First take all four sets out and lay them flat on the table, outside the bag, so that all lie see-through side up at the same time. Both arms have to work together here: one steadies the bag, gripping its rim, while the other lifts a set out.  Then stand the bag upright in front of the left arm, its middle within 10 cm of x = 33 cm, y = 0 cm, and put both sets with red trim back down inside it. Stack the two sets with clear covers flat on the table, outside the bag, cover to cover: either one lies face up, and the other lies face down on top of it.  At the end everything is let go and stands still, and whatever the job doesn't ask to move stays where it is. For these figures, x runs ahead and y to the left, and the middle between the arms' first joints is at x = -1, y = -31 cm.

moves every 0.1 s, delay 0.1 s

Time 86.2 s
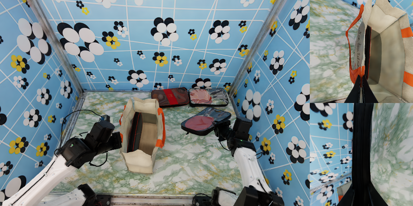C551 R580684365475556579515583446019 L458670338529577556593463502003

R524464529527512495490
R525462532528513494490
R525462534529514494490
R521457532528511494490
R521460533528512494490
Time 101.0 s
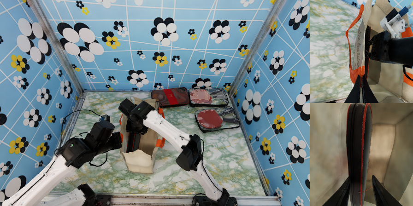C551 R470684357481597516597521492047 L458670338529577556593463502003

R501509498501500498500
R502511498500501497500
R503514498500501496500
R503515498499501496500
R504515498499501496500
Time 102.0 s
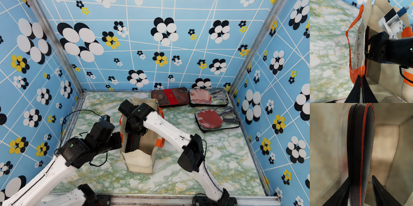C551 R469684357478596518597523493047 L458670338529577556593463502003

R506513498498501495500
R505514498498501495500
R505513498498501495500
R505513498498501495500
R505513498498501495500
R505513498498501495500
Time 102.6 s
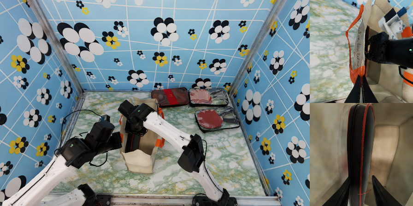C551 R469684357479596519597523493047 L458670338529577556593463502003

R505513498498501496500
R505513498498501496500
R506513498497501496500
R506513498497501495500
R506513498497501495500
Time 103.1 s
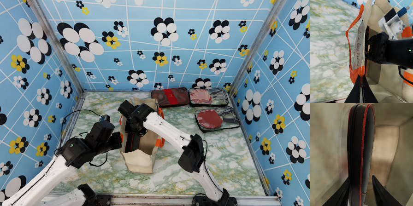C551 R469684357478596519597523493047 L458670338529577556593463502003

R504503498497501498500
R503493498497501500500
R501484498498501503500
R499476497498500506500
R498477497498500506500
R496478497499500507500
R495482499499500507500
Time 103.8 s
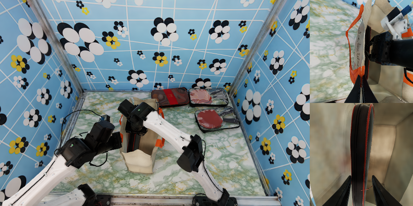C551 R470682357480596518597521493047 L458670338529577556593463502003

R495485498499500506500
R495485498499500507500
R494485499499500507500
R494485500500500507500
R495485502501500506500
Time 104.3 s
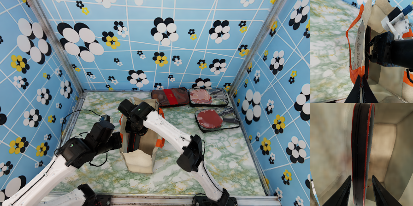C551 R470681356478596516597523493047 L458670338529577556593463502003

R497489502501500504500
R498491502501500503500
R500495501
R500498500
hold
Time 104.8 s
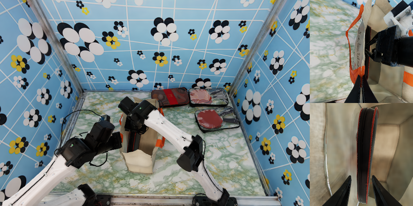C551 R469679356475595516596527493047 L458670338529577556593463502003

hold
hold
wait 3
R501498500
R501498500
hold
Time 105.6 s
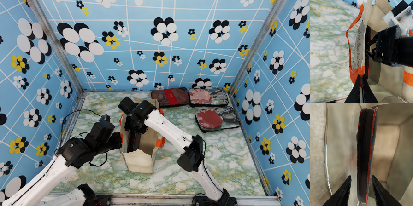C551 R469678356475595516596527493047 L458670338529577556593463502003

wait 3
R500505500500500497500
R500509500500500495500
R500509500500500496500
R501512501499500495500
R502522500498500494500
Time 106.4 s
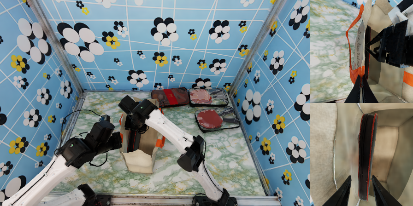C551 R469676356474595518596528493047 L458670338529577556593463502003

R501527500498500493500
R500526500498500494500
R499522501500500496500
R498520502500500497500
R498518502500500497500
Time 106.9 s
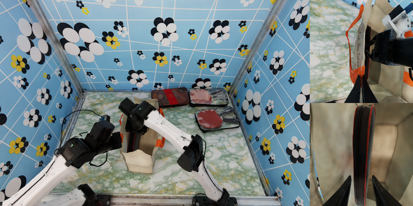C551 R470684356480597515597522492047 L458670338529577556593463502003

R497510503
R497510502502500498500
R498513501501500497500
R498509501
R498507500
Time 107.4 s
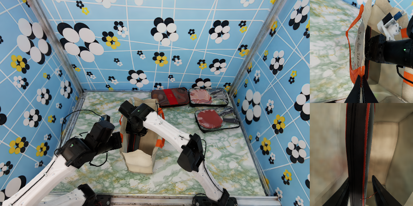C551 R470686357480597516597521492047 L458670338529577556593463502003

R499507499
R498505499
R498504499
R499504499
R498504498
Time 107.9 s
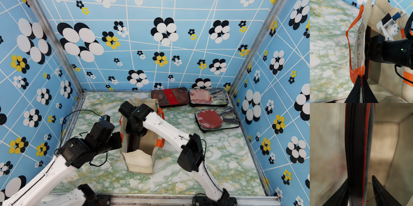C551 R470687357481597516597521492047 L458670338529577556593463502003

R498504498
R498504499
R499504500
R500504501
R500504501
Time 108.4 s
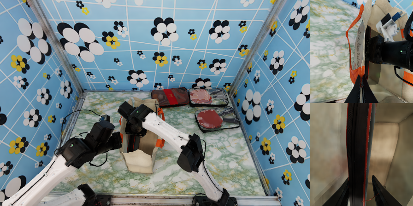C551 R470687357481597517598520492047 L458670338529577556593463502003

R500504501
R500504501
R500503500
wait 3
R503502500500500496500
R506504499500500493500
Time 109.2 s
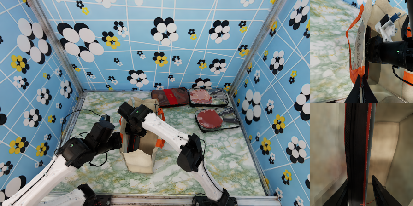C551 R469688357482597516598520492047 L458670338529577556593463502003

R508509498500500490500
R510514494499500488500
R509512492498499490500
R507507493499500493500
R507501495499500495500
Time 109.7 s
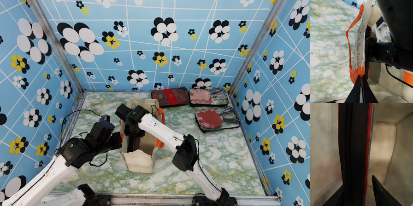C551 R470692357490598517599511492047 L458670338529577556593463502003

R505499497500500497500
R504499497499500498460
R504500496499500498460
R504500497499499498471
R502500497499499498475
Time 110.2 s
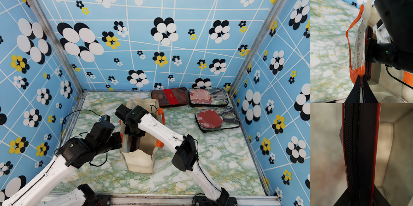C551 R471692357492598517599510491024 L458670338529577556593463502003

R502500497499499498476
R502500497499499499477
R502500497499499499477
R509487497500499501490
R516474496500499503490
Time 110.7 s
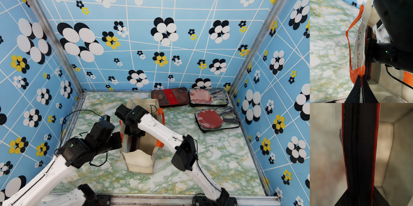C551 R471692357492598517599509491024 L458670338529577556593463502003

R517472496500499503490
R521460498500499505490
R520450500501500509490
R518446504503501512490
R519436506505501516490
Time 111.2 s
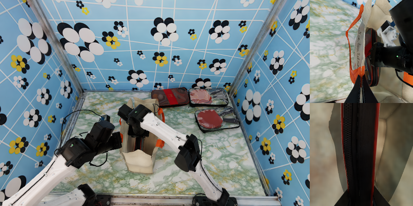C551 R478687353495599512600505493024 L458670338529577556593463502003

R518433506505501518490
R518433504505501519490
R512446504505500516490
R512447503505500517490
R514447503505500519490
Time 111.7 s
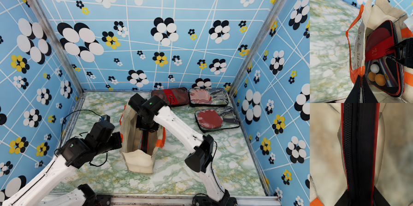C551 R486672354486598513598516492024 L458670338529577556593463502003

R518442503504500521490
R513445505506500520490
R512442505507500522490
R512442503507499523490
R516439501506499525490
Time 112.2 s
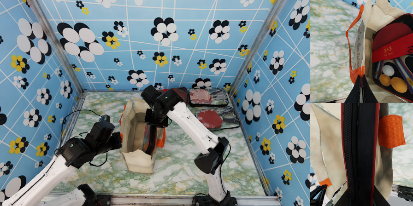C551 R495661353474596512596527490024 L458670338529577556593463502003

R512445503507500522490
R514444503508500523490
R515444502508499524490
R520441502507499527490
R513447503508499523490
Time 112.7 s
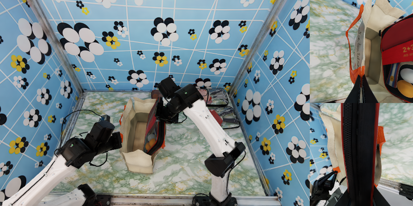C551 R504649353459590512590543488024 L458670338529577556593463502003

R516450501509499526490
R518454500510498529490
R525456501510499535490
R527453504513499538490
R526453507516502537490
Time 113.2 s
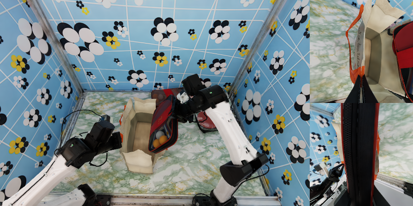C551 R517643351439578512576563483024 L458670338529577556593463502003

R529455510517505534490
R520459511517504526490
R524461514518510520490
R529464516519515516490
R525467515517513513490
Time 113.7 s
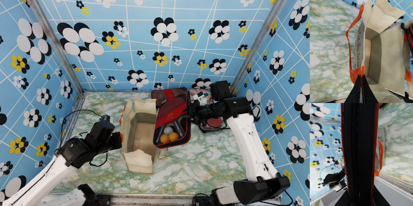C551 R530640351424561523557579477024 L458670338530577556593463502003

R531467516517517512490 L499487500
R534469519516519511490 L497475501
R524470515516514510490 L498475500
R524465515519515510490 L485479502501500499498
R524462517521516510490 L473487503501499499498
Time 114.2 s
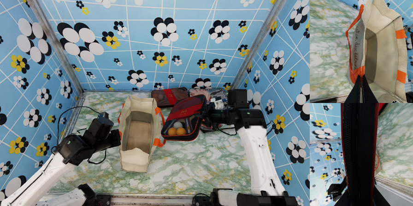C551 R544642354431558543546581464024 L456665339527578556593464504003

R525467521521520509490 L463490505
R526469528522523508490 L464488504503503498498
R518473535523524506490 L468489503503506498498
R515475540524525505490 L471491503503508498498
R512474546525527504490 L473492503503509498498
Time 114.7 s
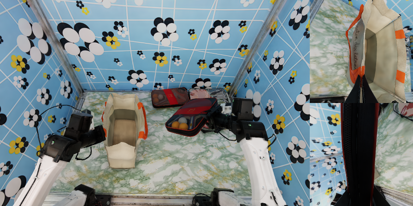C551 R553650358446557562532582452024 L435665342519579558592465518003

R508470548527526503490 L473491504504509498498
R508466550529528503490 L489490503505511498498
R510462551530529504490 L503489503505513498498
R509464552531530504490 L514488503505513498498
R508468552530530505490 L515488503505511497498
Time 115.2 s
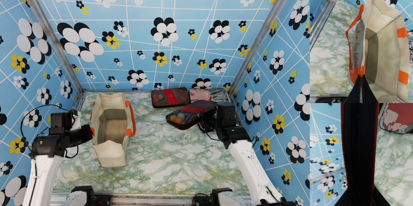C551 R553662368470559575523581446024 L424665343518580558592466518003

R502473547530527505490 L514490502504510497498
R498474543530525506490 L512491502504508497498
R497468538530521507490 L510492502503507497498
R493466533531518508490 L507494501503505498498
R489467530531516509490 L505496501502503499498
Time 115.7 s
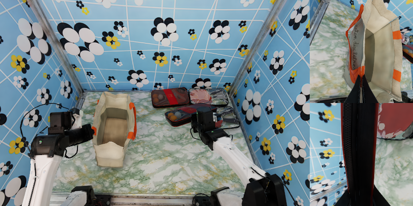C551 R550677375493558581517581444024 L427663343524578558593464511003

R485471527530515510490 L503497501
R488465525528512511490 L500498501
R488466524527511511490
R487468524528512511490
R482476524527512511490
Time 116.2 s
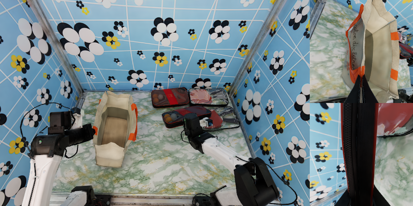C551 R544687377501553585515584448024 L428663343525577558592463509003

R485473521525510511490
R486474521525511512490
R485474522526512513490
R481480523526513513490
R485476519524510513490
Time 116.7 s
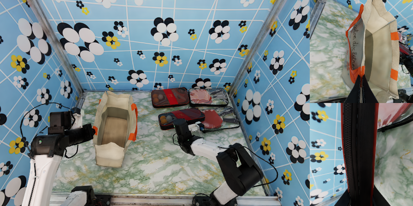C551 R536700378507549587514586450024 L428663343525577558592463509003

R485478519523511513490
R485479520523512513490
R481489519522512512490
R484487517519510511490
R487492515515508509490
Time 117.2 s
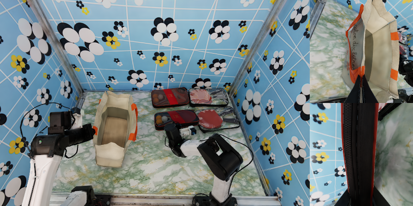C551 R529707381513539591506591460024 L428663343525577558592463509003

R490495513512506507490
R490498513511505506490
R491500510509504505490
R493500508507503503490
R495501507505502502490
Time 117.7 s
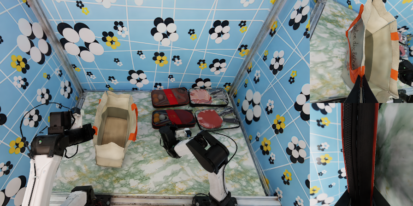C551 R526710383517533593500594466024 L428663343525577558592463510003

R497502507504501501490
R498503507503501501490
R499505507
R500506506
R500507505
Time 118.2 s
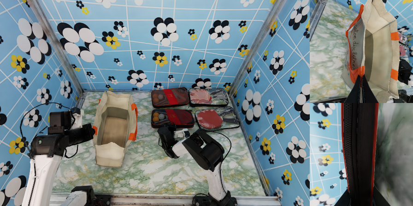C551 R525712384518531593498595469024 L428663343525577558593463510003

R501506504
R501505504
R501505504
R501504504
R501504504
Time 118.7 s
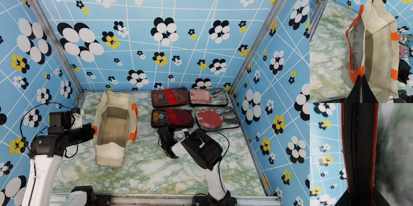C551 R525712384519530594497595470024 L428662344525577559593463510003

R499504503
R499503503
R499503502
R500502501
R500502501
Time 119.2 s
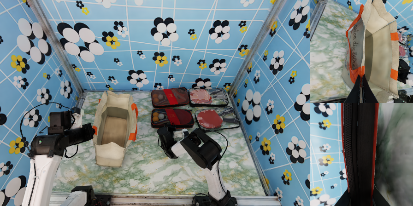C551 R525713384519529594498596471024 L428662344525577559593463510003

R500502501
R500502500
R500502500
R500502499
R500502499
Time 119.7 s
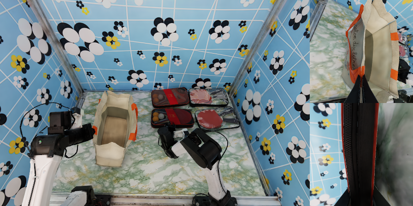C551 R525713385518529594498596471024 L428662344525577559593463510003

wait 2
R499502499499499500538
R500504498498499500538
R500503496494500500531
R502491497495503503500
R502490482492501504500
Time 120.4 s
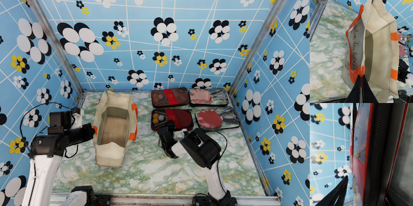C551 R524716384516536592503593463061 L428662344525577559593463510003

R502489467491499504500
R503489454493498504500 L495504500
R502488450495497505500 L489507501
R500487456498498506500 L487509501
R503485463499494510489 L484513501
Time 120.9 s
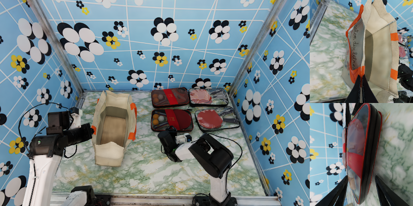C551 R525716369510550586509585449061 L424662344523577560592463512003

R504485467498491514489 L484517501499504499498
R504488477499491516460 L481517502499505499498
R499490489501492516460 L481517503499505499498
R496496504503498513465 L482516504499506499498
R496498514506502511485 L482515503500507499498
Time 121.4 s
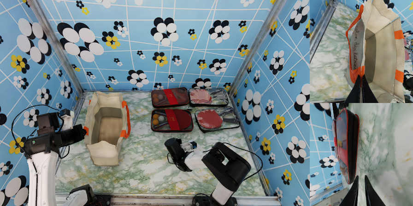C551 R529720358494561579511579440002 L414666345521577560592464515003

R493497520508505510500 L482515503500507499498
R494497524509507509500 L482515503500507498498
R495492520509507508500 L492513502499507498498
R499492512507506507500 L500510501499507497498
R503492505505505505500 L507507500500507497540
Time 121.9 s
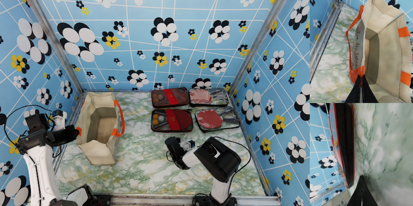C551 R526723364492558581506582443000 L406669346520577560593465514003

R504492504504505505500 L508506499500506497540
R504492503504505505500 L507507498498504497530
R504492503504505504500 L506509496497503496500
R503492503504505504500 L506510495496502496500
R503492503504505504500 L505510495496502496500
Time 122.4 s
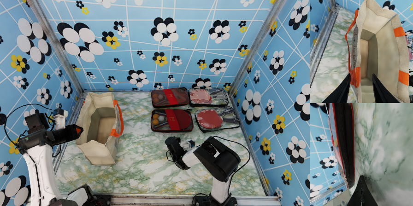C551 R526723364492557581505582443000 L407668347523575562593464508045

R503492503504504503500 L503509495496501497500
R502492503504503502500 L502506496497500498500
R500492503503502501500 L502504496497500499500
R499493503503501501500 L501502498
R498495502 L497489490
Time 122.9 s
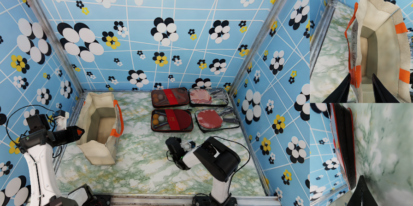C551 R528723364494556583501583444000 L408670346526577559592462509045

R497495502 L493476482
R497497501 L492470480
R498498501 L504463488502504506500
R498498501 L517465495500508510500
R499498501 L525469507499510514508
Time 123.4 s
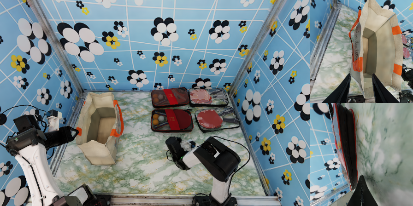C551 R528722364494554584500584445000 L407660341524577559593465507045

R499498501 L524476514498508517508
R498498501 L519484518497504517508
R498498500 L512486519498500517500
L504486518500497515500
L501486516501496514505
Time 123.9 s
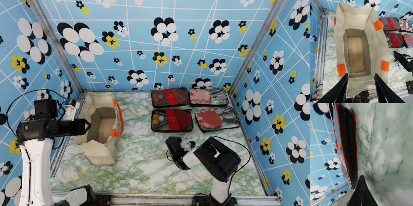C551 R527722364494554584500584446000 L421654347521583552598482489055

L499486514502496512505
L499487513502496510500
L499488510503496509500
L498488509503496508500
L499488508503497507500
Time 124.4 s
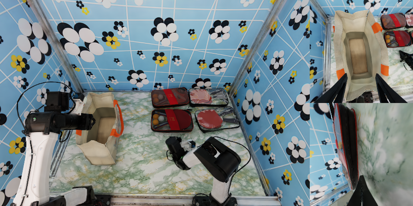C551 R527722364494554584500584446000 L423652350513585551599493488060

L499488509503497506500
L500489509503497506500
L499490508503497506500
L497490506503497504500
L495491505503496503500
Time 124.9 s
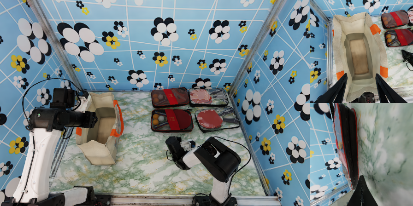C551 R527721364494554584500584446000 L425651352510586551599497485060

L495491504503496502500
L495491504504496502500
L495491504504496502500
L496492503503497502500
L498494503503498501500
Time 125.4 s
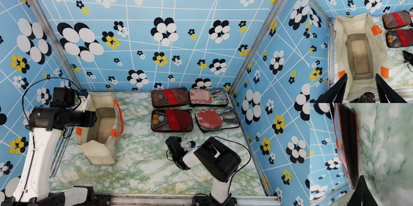C551 R527721364494554584500584446000 L424650353507585552599499488060

L499496502
L500499502
L500499502
L501499502
hold
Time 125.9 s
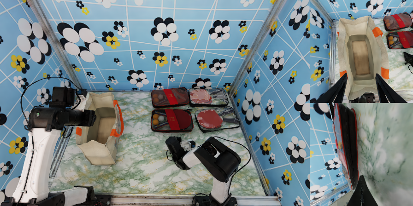C551 R527722364494554584500584446000 L423649353506584553599500489060

hold
hold
hold
hold
R500501508
R500501516
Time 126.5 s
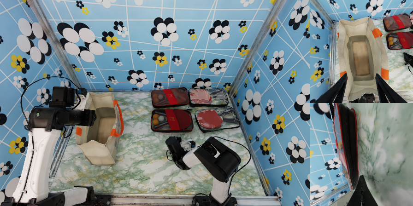C551 R527721365494554584500584446000 L424649353506584554599500489060

R499502523
R501508524498501499500
R502512522497501498500
R501513521497500498500
R502513521497500498500
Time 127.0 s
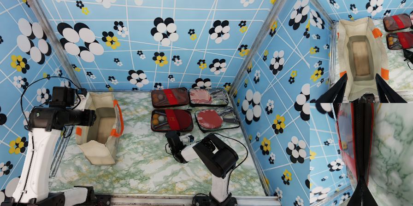C551 R526719375494552585498585448000 L424649353506584554599500489060

R502513523497500498500
R503512524497501498500
R503511524
R503511516
R502510515
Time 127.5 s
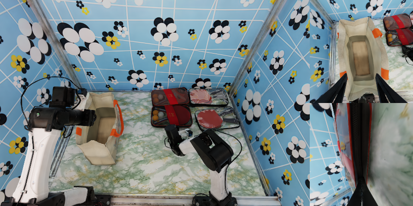C551 R526720383496554584498584446000 L424649353506584554599500489060

R501510515
R501510518
R501509514
R501509512
R500509511
